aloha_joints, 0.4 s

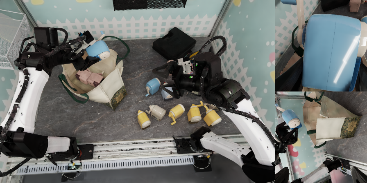R joints 29 51 67 -47 -26 75, 192 -108 329, 45 77 -46, -22 -40 -89, 91. L joints -8 77 85 -49 38 45, 335 158 330, 52 -68 -52, -85 -47 -24, 62. Camera -158 1 873, 49 -3 -87, -6 -100 0
[-0.147, 1.339, 1.490, -0.858, 0.669, 0.781, 0.65, 0.513, 0.887, 1.176, -0.815, -0.450, 1.300, 0.96]

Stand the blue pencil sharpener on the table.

[-0.411, 1.446, 1.432, -0.684, 0.907, 0.576, 0.22, 0.518, 0.881, 1.163, -0.788, -0.417, 1.310, 0.95]
